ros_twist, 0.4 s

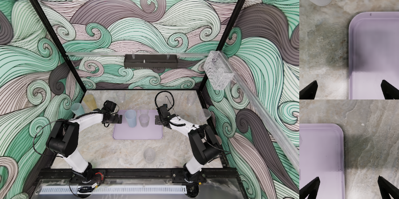R 358 -178 73, 56 -4 -83, -3 -100 2, 96. L 367 207 52, 40 1 -92, 1 -100 0, 96. Camera -130 -64 879, 65 0 -76, 0 -100 0

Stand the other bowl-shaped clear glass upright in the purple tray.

right_twist: {linear: {x: 0.072, y: -0.112, z: 0.054}, angular: {x: 0.00, y: 0.01, z: 0.00}}
right_gripper: {position: 0.097}
left_twist: {linear: {x: 0.082, y: 0.005, z: 0.074}, angular: {x: 0.00, y: -0.13, z: -0.20}}
left_gripper: {position: 0.097}
